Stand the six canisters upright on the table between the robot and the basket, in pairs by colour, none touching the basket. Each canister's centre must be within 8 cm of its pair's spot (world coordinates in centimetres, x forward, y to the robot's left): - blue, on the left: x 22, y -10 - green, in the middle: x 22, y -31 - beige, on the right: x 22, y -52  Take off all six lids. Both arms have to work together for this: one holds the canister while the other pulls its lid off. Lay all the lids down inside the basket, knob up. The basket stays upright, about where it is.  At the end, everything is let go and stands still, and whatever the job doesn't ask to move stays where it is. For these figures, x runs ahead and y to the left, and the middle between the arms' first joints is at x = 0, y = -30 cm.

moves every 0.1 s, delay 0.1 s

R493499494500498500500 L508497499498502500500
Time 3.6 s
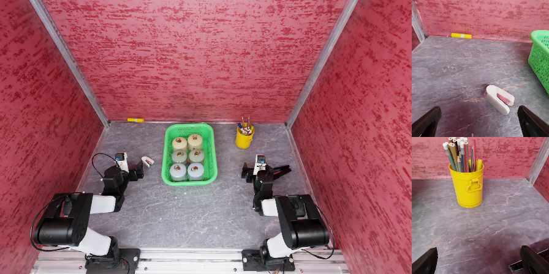C551 R564703373506533594600497494089 L412704374500535594600493503089

R486498488500496500500 L515493499496504501500
R476496480500493500500 L525486498494507501500
R470491477501491501500 L533477500493509501500
R468491476502490501500 L537475500492510502500
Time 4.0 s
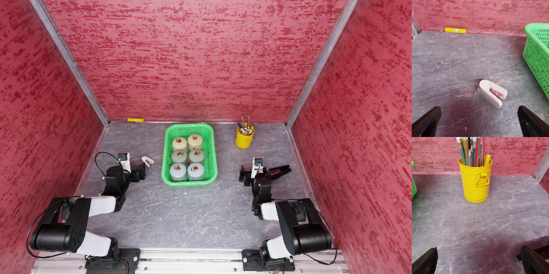C551 R559704368501534594600497500089 L417704372504540592600493498089

R468494476501491501500 L537481497489510503500
R467498476500491501500 L537490493485510504500
R467499477500491501500 L536493492484510504500
R467498478500492501500 L536494491483510505500
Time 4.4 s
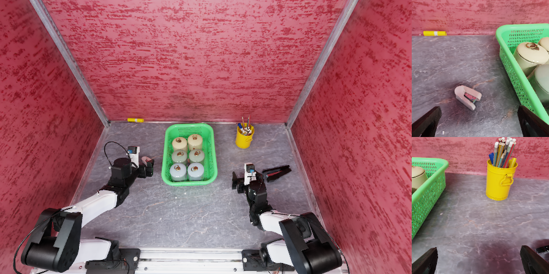C551 R547702360488533594599497514089 L430697373515547587599494487089

R467499479500492501500 L537494490483511506500
R467499480501493501500 L538495489483511507500
R468499481501493501500 L538498489482512507500
R468499482501494502500 L537505488480512509500
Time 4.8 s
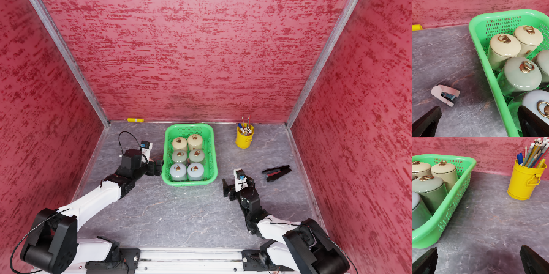C551 R534702352476533591596497527089 L443692372523559577597495475089

R468497483501494502500 L536509487479513510500
R468497483502494502500 L537509486479513511500
R468497483502494502500 L537507486480514511500
R468497484501494502500 L537506486481514511500
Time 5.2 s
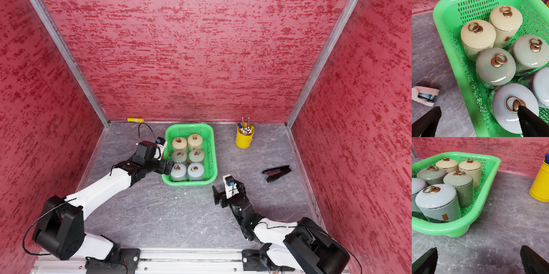C551 R522703345465534587592497538089 L456693370527574562593497463089

R466494485502493503500 L536506485481513511500
R464491487503493504500 L536505485481513512500
R461489488503493505500 L537505484482513512500
R459486489504493506500 L536504485483512512500
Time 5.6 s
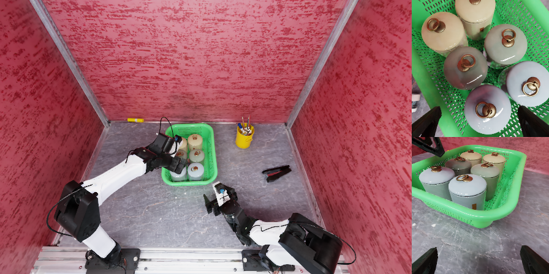C551 R511706338456536582587496549089 L470693369526585546587499451089

R458485490505493507500 L535504484483512512500
R457486492504493507500 L533503486484511512500
R456487492504493507500 L532503486485510512500
R454485494504493508500 L526504485486508511500
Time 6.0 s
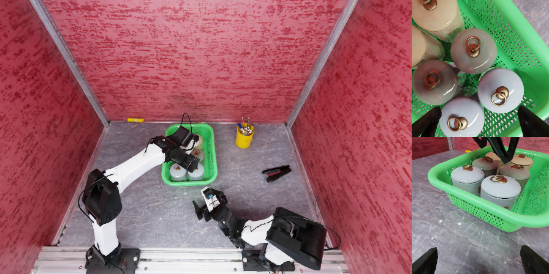C551 R499707332447536577581496558089 L484692369523592532581500442089

R453487494504493508500 L521504485487507510500
R453489496504493508500 L508505485490505509500
R453490496504493508500 L499505487492503507500
R452490497504493508500 L494505488494502505500
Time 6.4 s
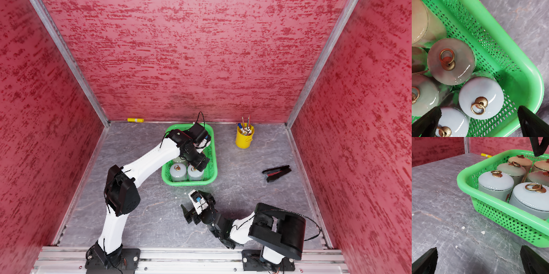C551 R485708330439534572576497565089 L493692368519595523577500437089

R451490497504492507500 L495503492496501503500
R450492498504491507500 L498502495497501502500
R450494498504490506500 L499502496497501502500
R450497498503490506500 L500501497
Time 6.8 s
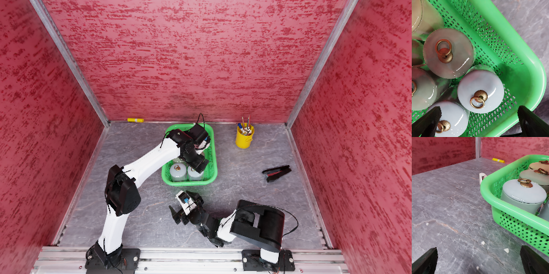C551 R472709329433530568571498570089 L491693366516597520577501436089

R452497498503490506500 L500502498
R464494497503492505500 L500502498
R469495497503493505500 L500501498
R472495497503493504500
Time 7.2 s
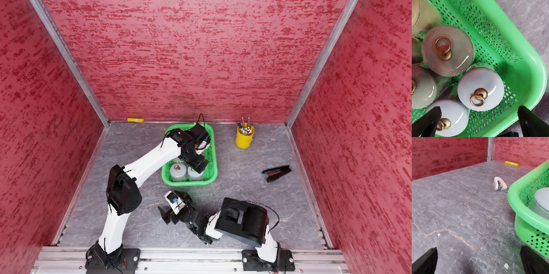C551 R460710329428528563566499575089 L491693365515597519577501436089

R470496498503494504500
R473496497503494504500
R480495497502495503500
R483495497502496503500
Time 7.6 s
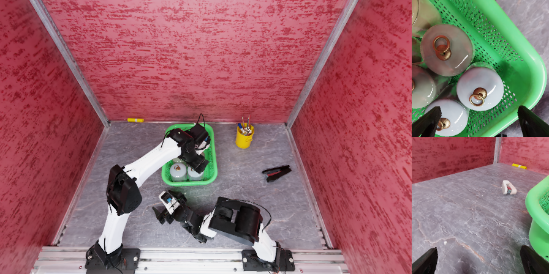C551 R454711329425526560562499578089 L491693365515597518577500436089

R484495498502496503500
R483497498502496503500
R483498497502496502500
R483498497502496502500
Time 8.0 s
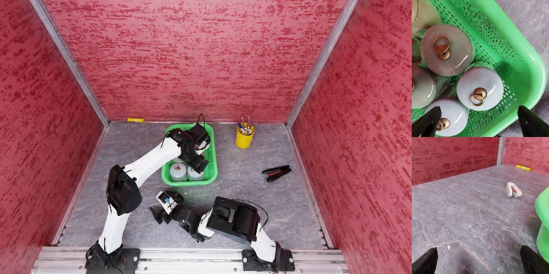C551 R451711329423526559561500580089 L491693365515597518577500436089

R484496497502497503500
R487497498502497502500
R490498498501498502500
R492497498501498502500
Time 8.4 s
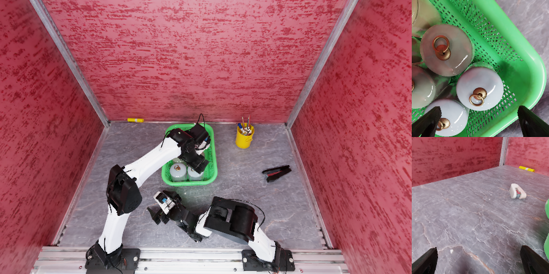C551 R448711329422525558559500581089 L491693365515597518577500436089

R492496498501498502500
R492497498
R493497498
R494497498
R496497498
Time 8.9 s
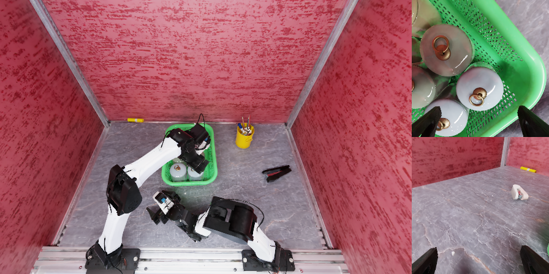C551 R447711329421524557558500581089 L491693365515597518577500436089

R498497499
R499497500
hold
hold
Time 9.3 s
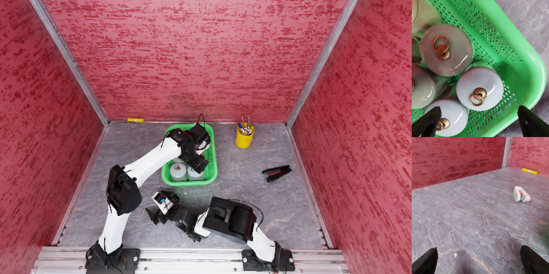C551 R446711328421523556558500582089 L491693365515597518577500436089

hold
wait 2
L501506501
L501511501
L501520502
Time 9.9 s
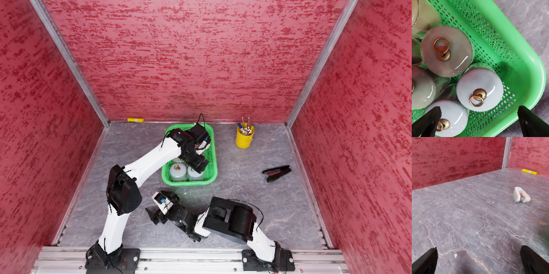C551 R446710328420523556558500582089 L491693366516597519577500436089

L500528501
L501522501
L501520502
L502517502
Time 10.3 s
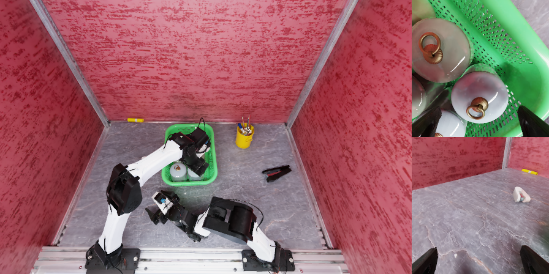C551 R446710328420523556558500582089 L491700366515597518577500436089

L501518501
L500515501
L501511501
L500510500
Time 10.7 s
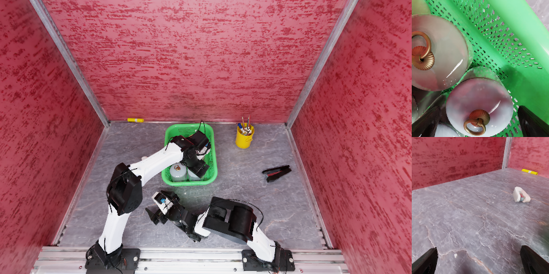C551 R446710328420523556558500582089 L492704366515597518577500436089

L499511499
L498513498
L499513498
L499510499
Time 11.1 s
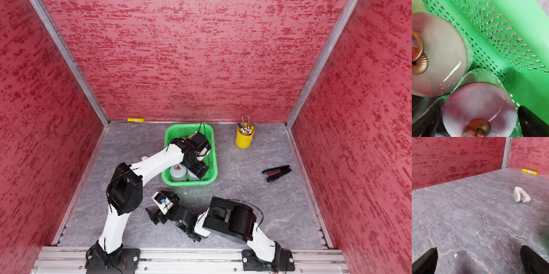C551 R446710328420523556558500582089 L492707366515597519577500436089

L499507499
L499505499
L498506498
L498505497
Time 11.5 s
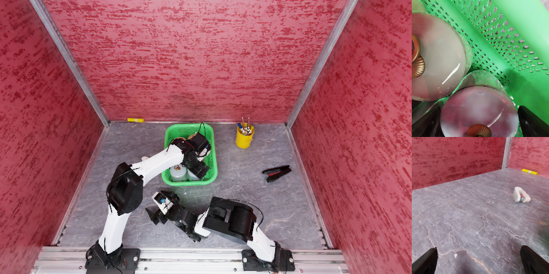C551 R446710328420523556558500582089 L492708367516597520577500436089

L498505497
L497505497
L498503498
L499502499
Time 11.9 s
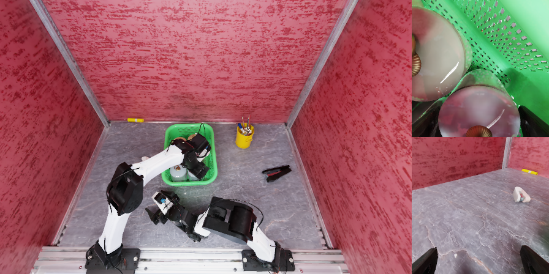C551 R446710328420523556558500582089 L492709366515597519577500436089

hold
hold
L500500500500500500460
L500500500500500500460
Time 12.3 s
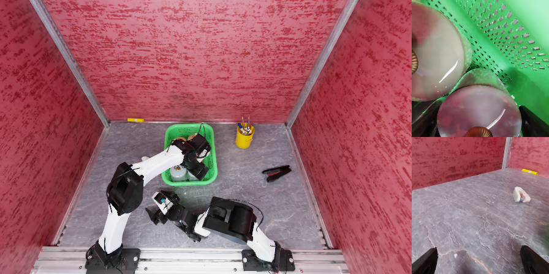C551 R446710328420523556558500582089 L492709366515597518577500436085

L500500501501500500460
L500500500501500500460
L500500501501500500460
R500503500 L500492499499500501490
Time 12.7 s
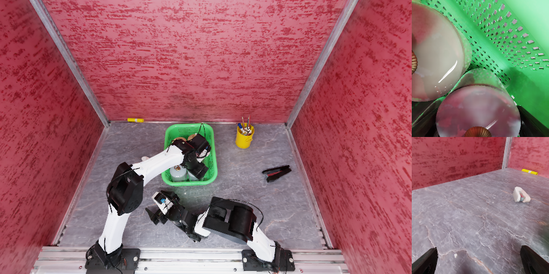C551 R446710328420523556558500582089 L492709366515597518577500436082

R500506500 L501483498498500502490
R500505500 L502469496499500501490
L502454495
R499496500 L502448496
R499495500 L502441498506499495490
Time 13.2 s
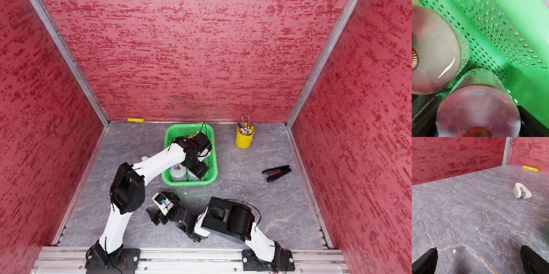C551 R446713328421525556558499582089 L492705365513598515576500435082

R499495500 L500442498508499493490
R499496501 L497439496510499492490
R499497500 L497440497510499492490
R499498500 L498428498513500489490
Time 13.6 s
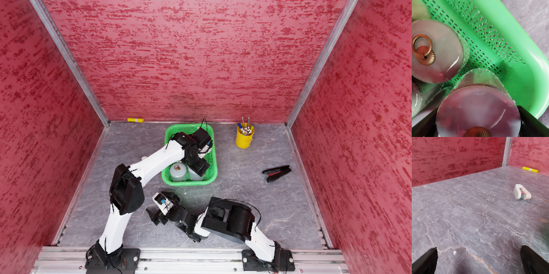C551 R446712328421524556558500582089 L493698364515597517576500435082

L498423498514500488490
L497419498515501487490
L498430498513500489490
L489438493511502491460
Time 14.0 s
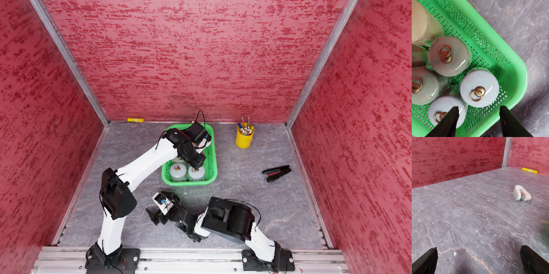C551 R446712328421523556558500582089 L493683364523594526576500435044

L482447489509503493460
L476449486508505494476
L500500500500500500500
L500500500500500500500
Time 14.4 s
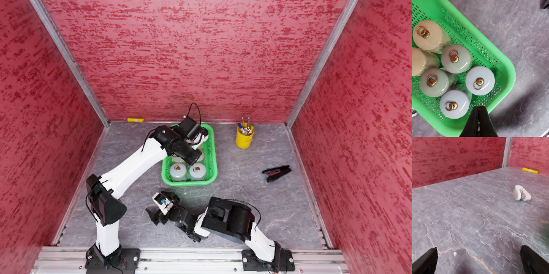C551 R446712328421523556558500582089 L491671362529590532574500432000

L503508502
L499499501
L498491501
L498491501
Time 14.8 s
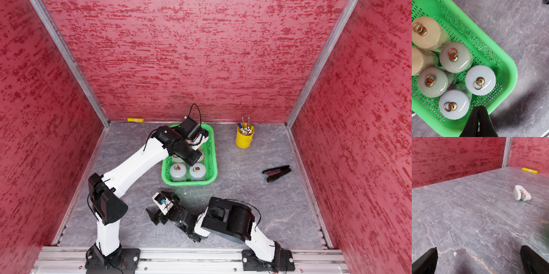C551 R446712328421523556558500582089 L491674362527591530574500432000

L500495500501498499540
L502500500500497500540
L504510501499494502540
L506519503497492503540
L507530506495489505540
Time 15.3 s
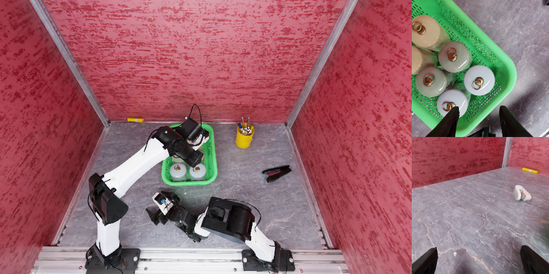C551 R446712328421523556558500582089 L492675362526592530575500434056

L506536509494487506522
L504534509495487505506
L504529509496488504500
L503526508498490502500
